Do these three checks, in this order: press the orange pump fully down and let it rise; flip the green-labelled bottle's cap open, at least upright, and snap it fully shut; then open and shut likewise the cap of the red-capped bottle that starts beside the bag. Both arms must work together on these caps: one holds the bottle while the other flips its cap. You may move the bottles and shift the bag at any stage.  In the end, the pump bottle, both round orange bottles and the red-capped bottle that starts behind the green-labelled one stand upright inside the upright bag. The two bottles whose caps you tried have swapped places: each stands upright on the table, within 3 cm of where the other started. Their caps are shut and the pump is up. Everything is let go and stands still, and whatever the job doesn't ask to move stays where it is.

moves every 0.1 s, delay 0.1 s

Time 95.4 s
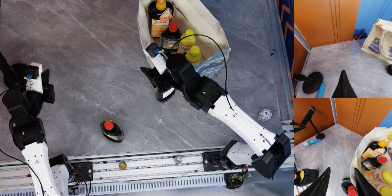C575 R496770346438555556567500574053 L415779348522532592597499477000

R490476480511498513500
R490480478511498513500
R488488469510496513500
R490480479510498513500
R491479483510498514500
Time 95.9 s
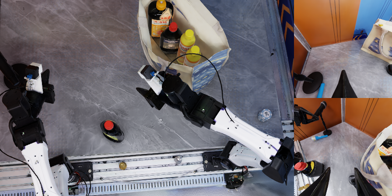C575 R492777333433554551560499580053 L415779348522532592597499477000

R490482482510498515500
R488489473509496515500
R490482481508498514500
R489481483508499515500
R489483482508499517500
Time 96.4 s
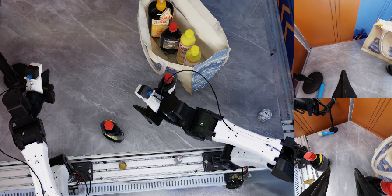C575 R489783323429551548555498584053 L415779348522532592597499477000

R488492474508497516500
R491485483507498515500
R490481485507499517500
R489481483506499518500
R488490474506497518500
